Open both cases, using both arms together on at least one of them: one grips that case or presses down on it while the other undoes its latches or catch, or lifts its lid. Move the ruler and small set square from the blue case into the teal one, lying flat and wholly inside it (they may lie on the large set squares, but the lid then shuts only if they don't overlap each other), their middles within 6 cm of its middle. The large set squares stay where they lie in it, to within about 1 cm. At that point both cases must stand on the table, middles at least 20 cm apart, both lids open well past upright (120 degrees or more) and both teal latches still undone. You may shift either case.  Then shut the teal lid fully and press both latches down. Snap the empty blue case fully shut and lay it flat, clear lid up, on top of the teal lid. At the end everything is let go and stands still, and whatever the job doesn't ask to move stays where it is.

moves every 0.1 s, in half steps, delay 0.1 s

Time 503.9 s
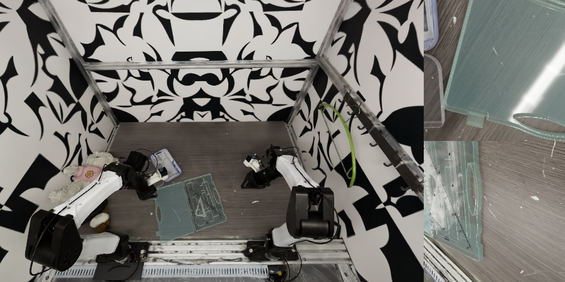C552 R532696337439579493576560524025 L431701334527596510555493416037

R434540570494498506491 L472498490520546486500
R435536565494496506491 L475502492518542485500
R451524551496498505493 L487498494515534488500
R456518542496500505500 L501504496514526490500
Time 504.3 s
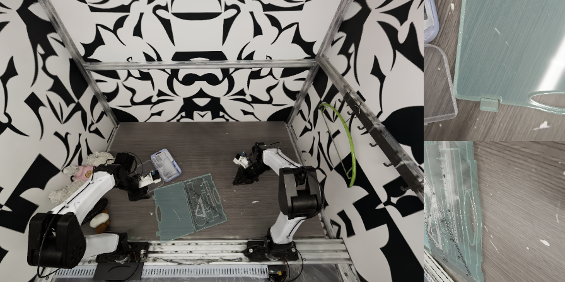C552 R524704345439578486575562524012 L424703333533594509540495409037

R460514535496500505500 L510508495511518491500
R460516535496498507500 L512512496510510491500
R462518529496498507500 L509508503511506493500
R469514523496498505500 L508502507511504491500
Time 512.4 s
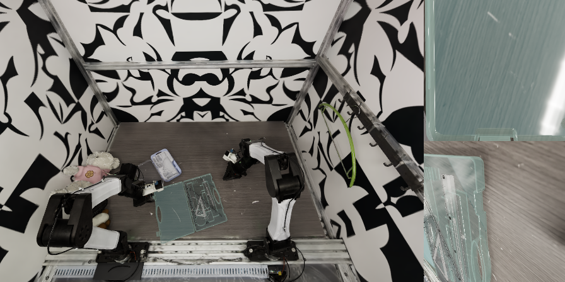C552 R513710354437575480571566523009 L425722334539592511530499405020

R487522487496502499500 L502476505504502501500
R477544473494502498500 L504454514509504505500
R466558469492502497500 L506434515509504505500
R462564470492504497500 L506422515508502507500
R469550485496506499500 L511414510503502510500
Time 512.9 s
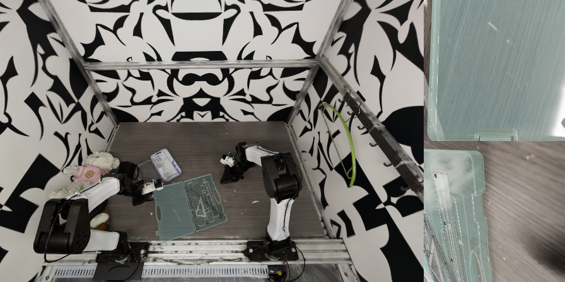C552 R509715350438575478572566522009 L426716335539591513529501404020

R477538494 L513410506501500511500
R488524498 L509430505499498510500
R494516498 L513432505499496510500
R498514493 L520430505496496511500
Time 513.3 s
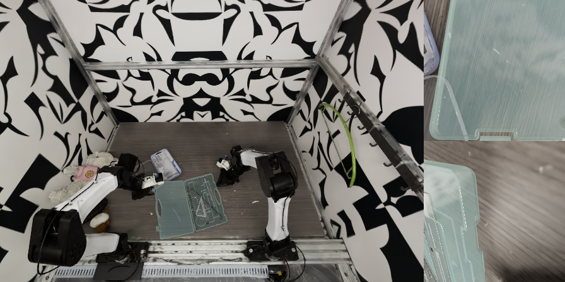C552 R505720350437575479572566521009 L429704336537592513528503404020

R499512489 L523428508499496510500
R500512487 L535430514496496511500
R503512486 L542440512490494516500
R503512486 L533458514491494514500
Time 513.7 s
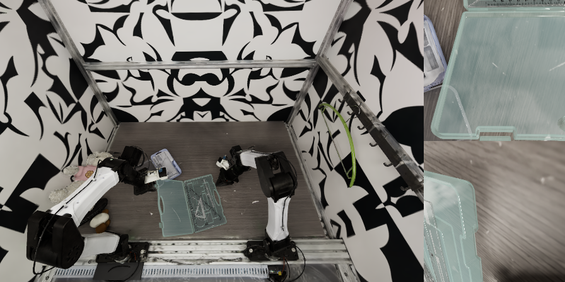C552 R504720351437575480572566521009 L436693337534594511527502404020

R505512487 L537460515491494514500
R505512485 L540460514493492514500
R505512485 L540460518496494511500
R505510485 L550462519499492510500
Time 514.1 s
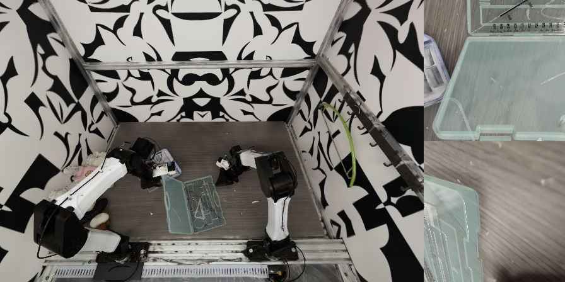C552 R504721351437575480572566521009 L443687339530595508526500403020

R505510487 L554466521496492511500
R505510487 L554468523499492510500
R505510487 L559472525499492510500
R505510487 L562476523499490510500
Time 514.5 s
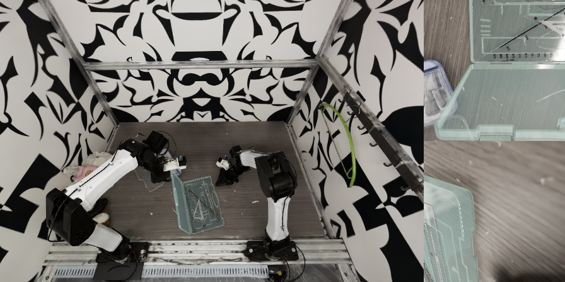C552 R504721351437575480572566521009 L452683342526596507525500403020

R505510487 L552480522499492508500
R504508489 L559486525499490508500
R503506492 L563492526499490508500
R502504494 L559492527500492506500
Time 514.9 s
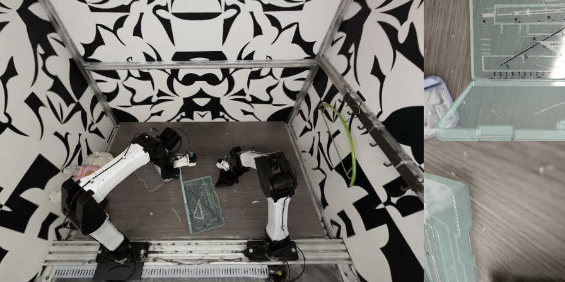C552 R504721349437575479572566520009 L462681345523597506526500403020

R521482505501500498500 L558498528504492501500
R540460514503500499500 L552502526504492499500
R556438521 L561500532506492496500
R548438527509500499500 L555498530506494496500
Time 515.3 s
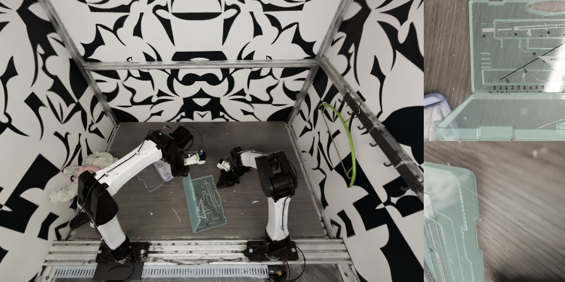C552 R508720350437574477573567517009 L471682348521598505526499404020

R552434507511498499524 L557504530506494494500
R560432485510496497524 L560510529506494494500
R573428472508494496513 L569514532508494494500
R559446476506496496500 L558512528506496494500
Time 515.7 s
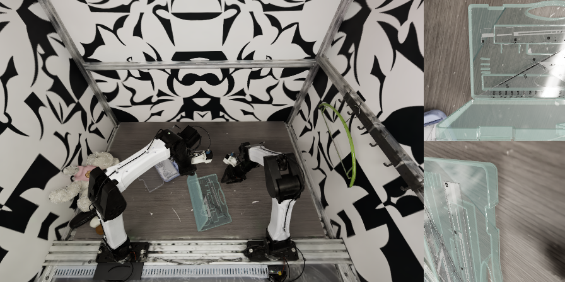C552 R514712351436574480572567518032 L477684350522597506527500404020

R558462461503494497500 L561524532506496494500
R556474447503490499500 L573538534506496494500
R547478449503490499500 L569538534506496494500
R556472447505492498500 L569548534506496494500
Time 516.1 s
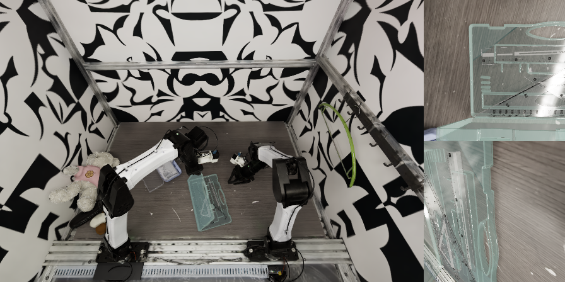C552 R522708347435574480571568518032 L485686352523597506527500404020

R563468446507494498500 L559554531504494493500
R566468438506494496500 L553554529505494498500
R571466436504494495500 L547570523503496499500
R569468429504490495500 L537582517499496502500
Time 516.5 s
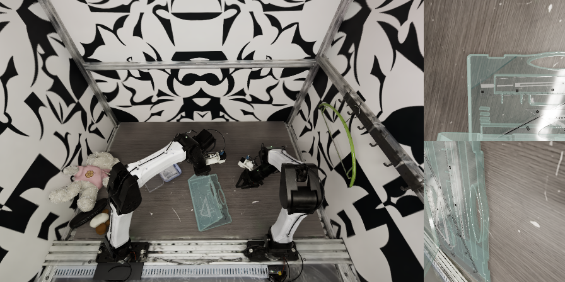C552 R531705340434573482571568518032 L493692354527596508527500404020

R565470427501490496500 L528586512497496503500
R545476444501490496500 L524596510496496505500
R524482462501490496500 L525600508496496505500
R509488474499490496500 L523598506499496504500
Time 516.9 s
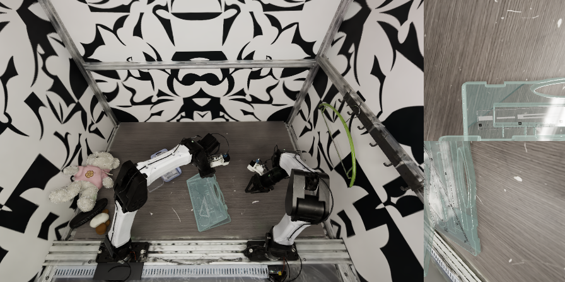C552 R539702334434574483571568519032 L497701356529595508527499404020

R508490477499492496500 L521592507
R507490479499494496500 L514576507
R507490481499494496500 L512564508
R507490481499494496500 L508554507
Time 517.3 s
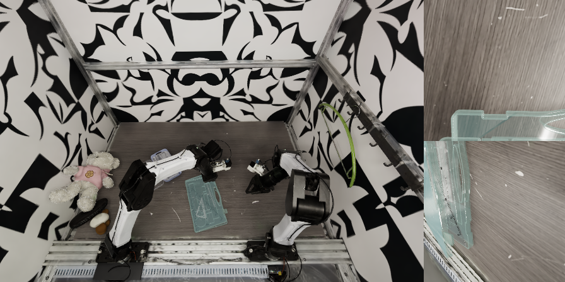C552 R540701333435574482571568520032 L500711356529596507527499404020

R506490483499494496500 L504544508
R506490483499494496500 L502536505499496502514
R506490483 L504528506499496502516
R506490483 L506520508500496500510
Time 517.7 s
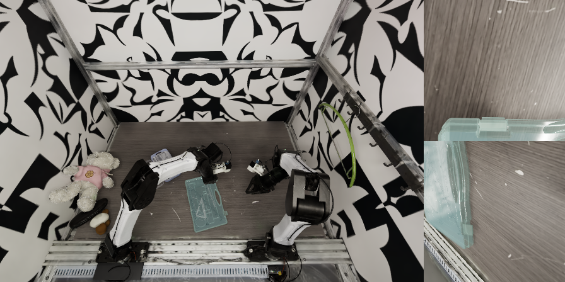C552 R540701333435574482571568520032 L500715355528596506527498404033

R506490483 L507516511
R505492487 L507516511
R503494491 L507516511
R502498494 L512500515505496498500
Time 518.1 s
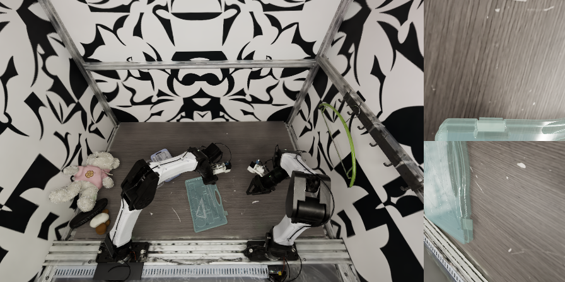C552 R540700331436575481571567522032 L500715355528596506527498404033

L514484520506496496500
L516456520508496494500
L516426520511496493500
L515428518511496493500
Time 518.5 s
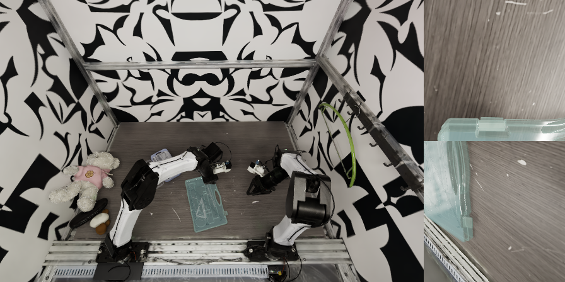C552 R540700331437575480572566522032 L500713355528596506527498404033

L497418520508494494495
L481404523508492494495
L476392528508492494494
L457422538506490494494
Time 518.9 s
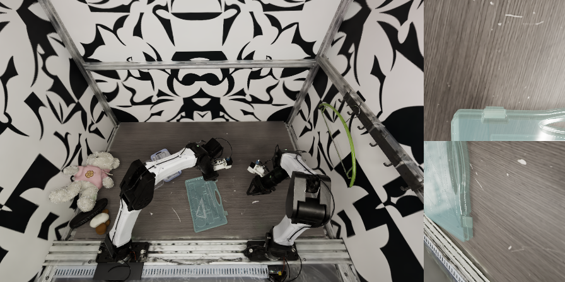C552 R540700331437575480572566522032 L500705356529595507528498404029

L440462545503490497494
L425504546500490500495
L440516532499494502500
L444506534503496499500
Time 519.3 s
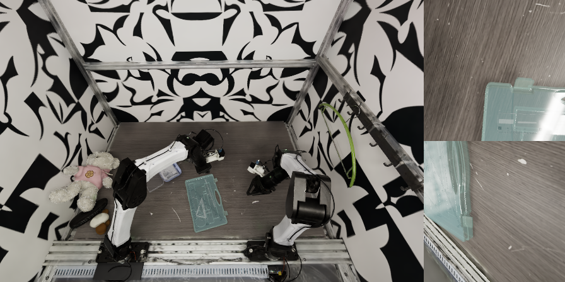C552 R540700330437575480572566522032 L491702362529595507534497406022

L448484546509496492500
L442476552512496489500
L432472561514494490500
L430470563515494488500
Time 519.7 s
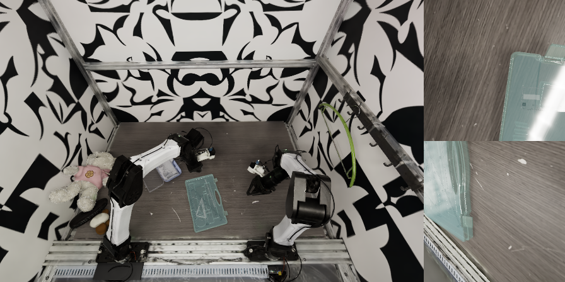C552 R540700330437575480572566522032 L480704366529596506538494408022

L436474558514494490500
L435476554512496489500
L434476556512496489500
L435478554511496491500
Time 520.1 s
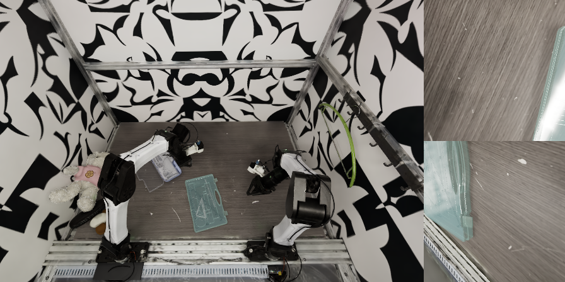C552 R540700330437575480572566522032 L468704373532594509543494410022

L433478553511496491500
L431478552513496492500
L433478553511496491500
R478498490503500491500 L431480554511496491500
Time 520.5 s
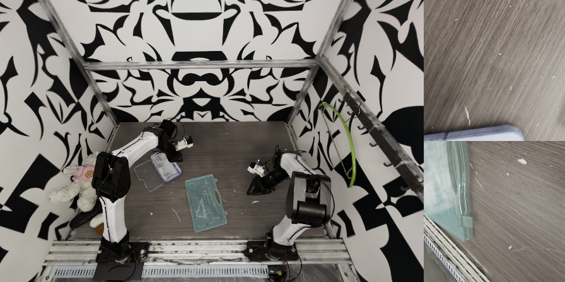C552 R540700330437575480572566522032 L456703380534593511548493412022

R458496481507500479500 L430480556511496493500
R444494479510502472500 L434482558511498493500
R443494489511506468500 L434486558508498494500
R444500496510512465500 L431500554506496496500
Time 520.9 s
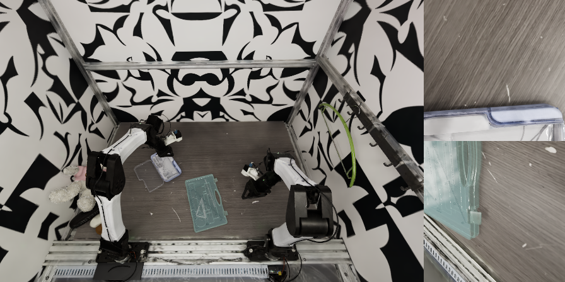C552 R533698325445581480576559528032 L444700388537591517552495415022

R448504499510514465500 L430508550502496494500
R446504498512516466500 L426510549502496494500
R445502500512518464500 L425504550502496494500
R447502501514520465500 L429504547502496494500
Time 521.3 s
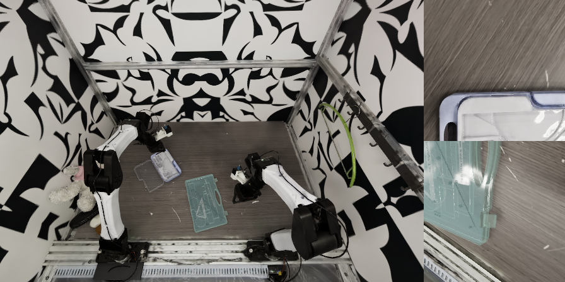C552 R523698320459590483583544533032 L432700395539590520556494417022

R444502502517520463500 L441520541
R445500511520520467500 L458534530501500496500
R445496519522520472500 L471544524
R457496527519520481500 L480536521
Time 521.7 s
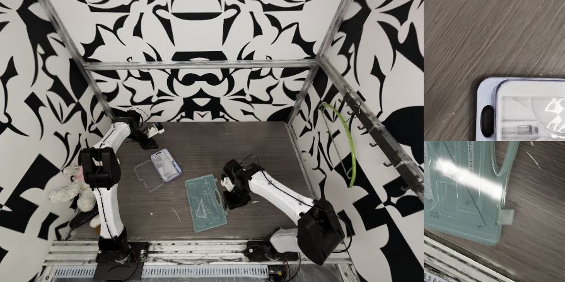C552 R515699314477596486590526535032 L422702400540589521558493419022

R470510532515520486500 L487534519
R481518531514516490500 L492532518
R479520531513512492500 L496532518
R478522526513508494500 L495536513
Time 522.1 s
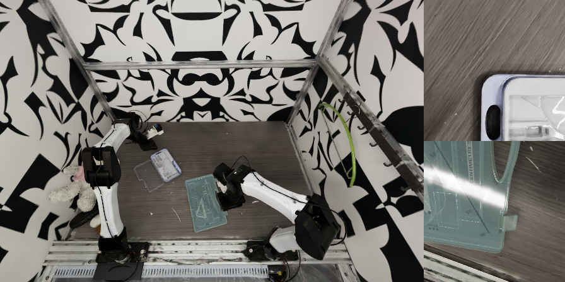C552 R512700314485598491593517532032 L421705401541589521558492419022

R480522523510508495500 L495536513
R482524521510506495500 L496538511
R485526520508506494500 L496538511
R485526518508506494500 L496538511
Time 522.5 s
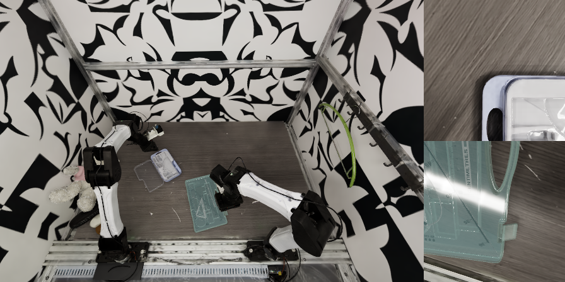C552 R511702315489599493594513531032 L421708401541589521557493418022

R485520518508506496500 L496530511
R486514516509506499500 L494526511
R486510516508504501500 L497522509
R486508516506504500500 L497520509
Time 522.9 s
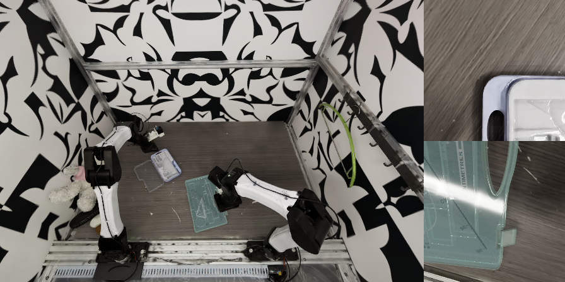C552 R511704315491599494595510531032 L421710401541589521557493418022

R486508516506504502500 L495520509
R486506516506504502500 L496520507
R486506516506504502500 L496520507
R487506514506504502500 L496520507
R487506514506504502500 L495520509
R487506514506504502500 L495520509
R487506514506504502500 L496518507
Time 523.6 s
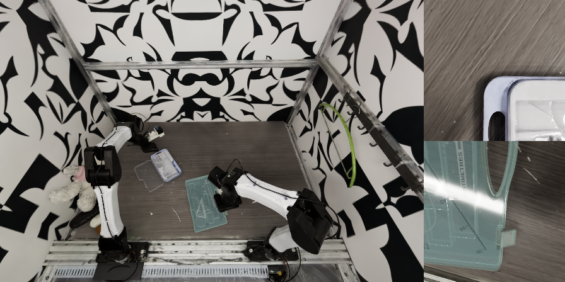C552 R511704315491599494595510531032 L421711402541589521557493418022

R486506516506504502500 L496512507
R489506513504504499500 L496510507
R492506510 L496510507
R493502508 L496510507
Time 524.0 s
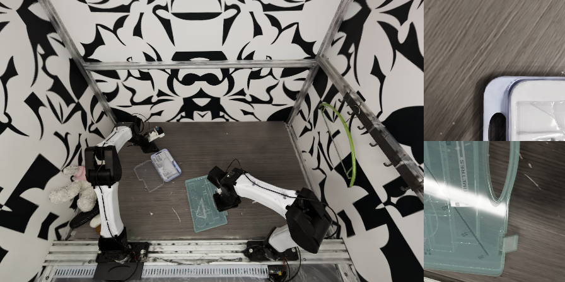C552 R510705316491599495595510530032 L421711402541589521557493418022

R493500508 L496510507
R493500508 L496510507
R493500508 L496510507
R493500508 L496510505
R494500506 L496510507
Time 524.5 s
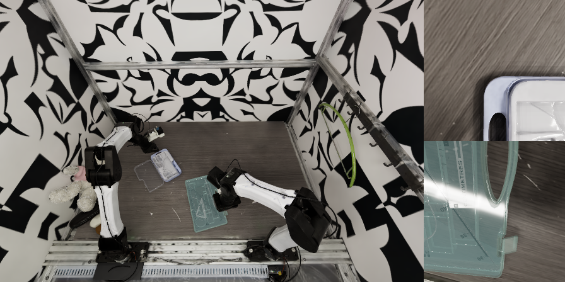C552 R510706316491600495595510529032 L421711402541589521557493418022

R494498506 L496508505
R496496505 L496508505
R496496505 L496506505
R497496503 L496506505
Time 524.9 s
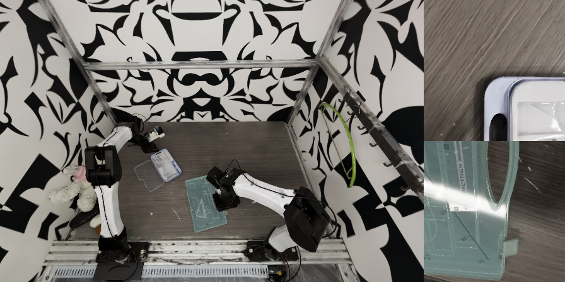C552 R510706317492600496595509529032 L421712402541589521557493418021

R497496503 L496506505
R502514494501502503500 L496506505
R508532484501506503500 L496506505
R510546484 L496506505
R506544489 L499502504
R495530502504502506500 L499498504
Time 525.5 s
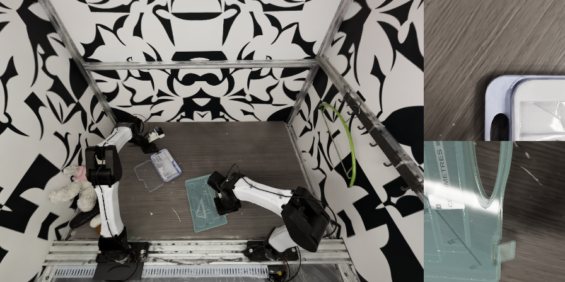C552 R512711314493600494596508527032 L420713402541589521557492418021

R492526506504502506500 L501496504
R494524504 L499496502
R497522501 L499496502
R500520500 L499496502
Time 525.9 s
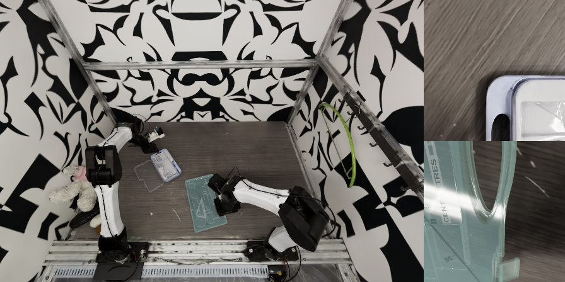C552 R510715315491600497596510527032 L420713402541589521557493418021

R501518498 L499496502
R503518497 L501496503
R503516497 L499496502
R511516491497500497500 L499496502
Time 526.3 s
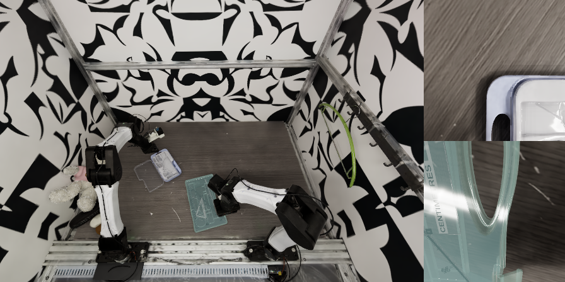C552 R510717315490599497596510527032 L420713402541589521557493418021

R520518486495500496500 L499496502
R527522482491500501500 L501496503
R534528480487500506500 L501496503
R539534473481500512500 L501496503
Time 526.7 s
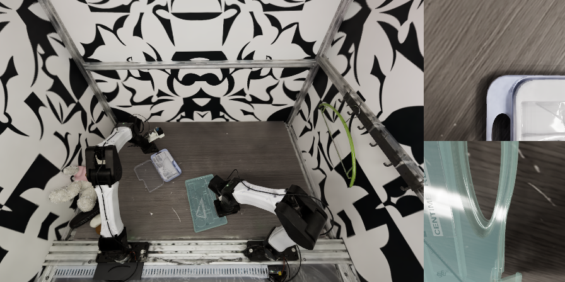C552 R510718315488599497596512526032 L420713402541589521557493418021

R546540469479500512500 L501496503
R550542466479498512500 L501496503
R552546465480498510500 L501496503
R555548464478498507500 L501496503
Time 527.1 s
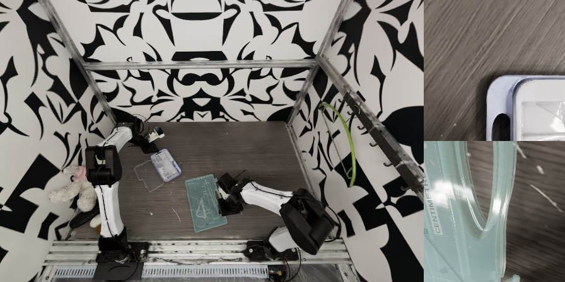C552 R511719315469595492592533523032 L420713402541589521557493418021

R557552463479498505500 L501496503
R555552462481498500494 L499496502
R553552463485496495494 L499496502
R555550464486496487488 L501496503
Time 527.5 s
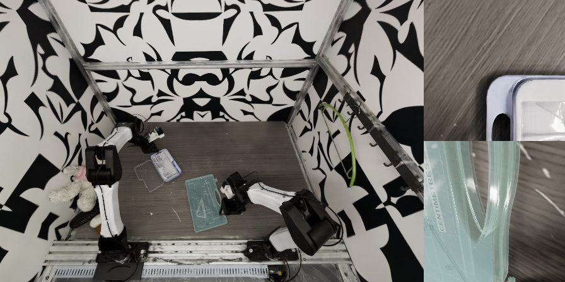C552 R510719315454588487585548521030 L420713402541589521557493418021

R559552463488498481489 L501496503
R559552463488498475488 L501496503
R559552463489500471488 L501496503
R559552463490500469494 L501496503
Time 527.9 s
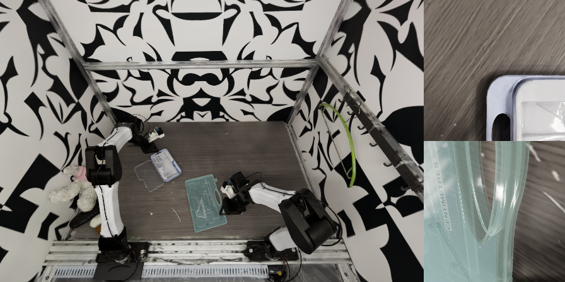C552 R510719315448584486582553522026 L420713402541589521557493418021

R561552464490500469494 L499496502
R561552464490500469494 L499496502
R561552464490500469504 L499496502
R559552463490500469500
R548542470492500474514
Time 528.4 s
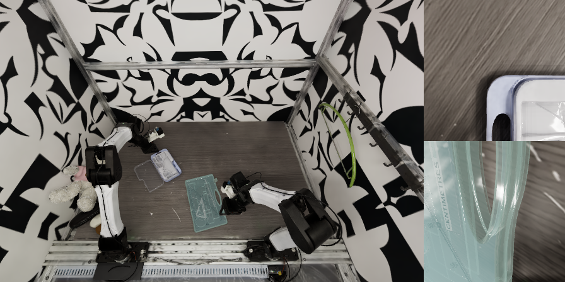C552 R510719315448584486582554522025 L420713402541589521557493418021

R538532477493500478510
R524520485498498482505
R513508492501498484500
R508494496505498480500
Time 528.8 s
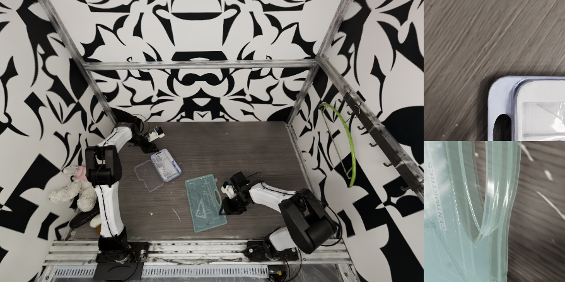C552 R511720315450585486582552522035 L420713402541589521557493418021

R502478501507500481500
R503460499507500475500
R502444501507502473500
R503432503510502470500
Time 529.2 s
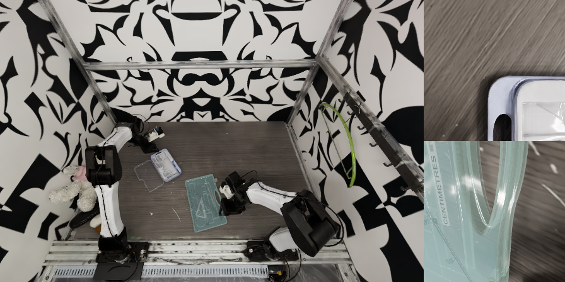C552 R510716315462592488588540526035 L420713402541589521557493418021

R509432499509504467500
R509446524505506472500
R505460548501506479500
R499474565499506485500
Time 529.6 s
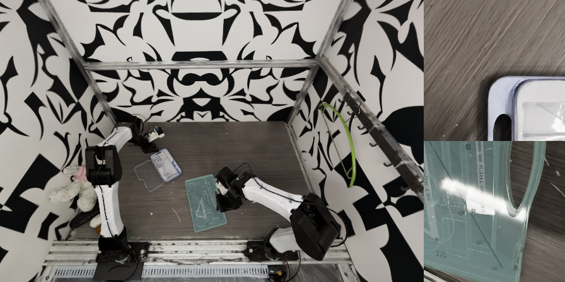C552 R508707317472596493591529528035 L420713402541589521557493418021

R494480574498504489500
R490476577499500491500
R489472575501496492500
R488472576501494492500
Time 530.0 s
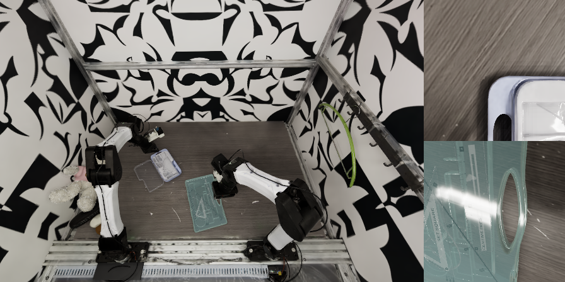C552 R505704330477597494594524524035 L420713402541589521557493418021

R489474575501494492500
R490476573501496492500
R493480570499496491500
R495484564499496491500
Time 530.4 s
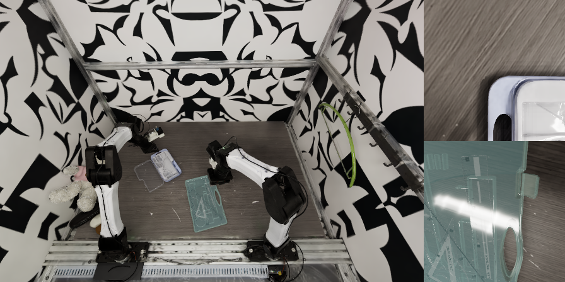C552 R500700345480598496595520525035 L420713402541589521557493418021

R498488556497496490500
R500492544497496490500
R505494523496496492500
R510508508498496493500
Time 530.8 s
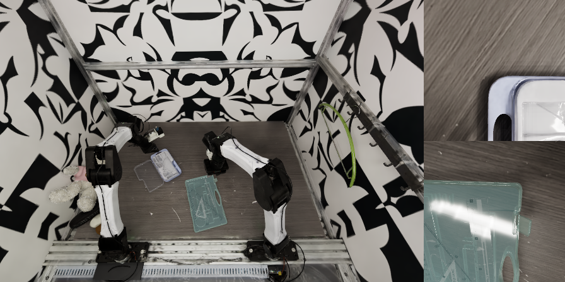C552 R497699354483598497595517526035 L420713402541589521557493418021

R513518500498498493500
R509524503498498493500
R509530503498498493500
R509532503498498493500
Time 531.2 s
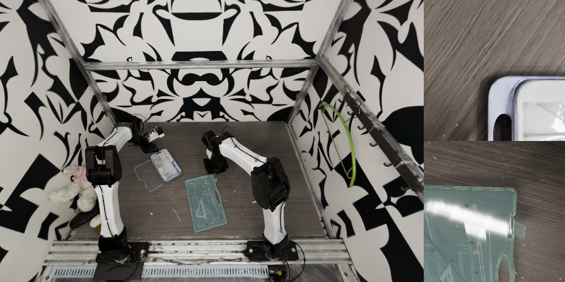C552 R498700355486599497596514526035 L420713402541589521557493418021

R509530503498498493500
R507528504498498493500
R506528502498498493500
R504522499
